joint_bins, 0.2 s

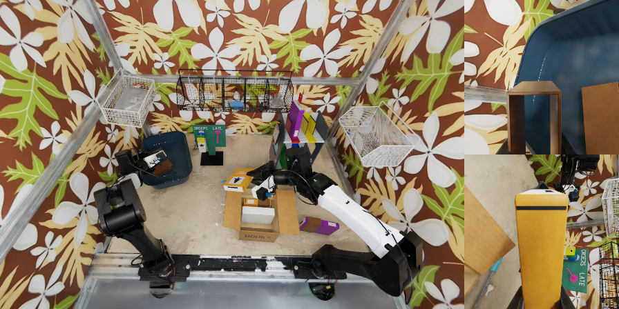R joints 31 71 60 -20 -37 -90, 260 -27 273, 27 87 -42, 44 28 85, 25. L joints 28 99 55 15 33 76, 457 439 141, 89 -14 -43, -44 -44 -78, 29. Camera -130 44 880, 63 0 -77, 1 -100 1

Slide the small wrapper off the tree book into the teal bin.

128 128 128 128 128 128 0 128 129 128 128 128 128 77
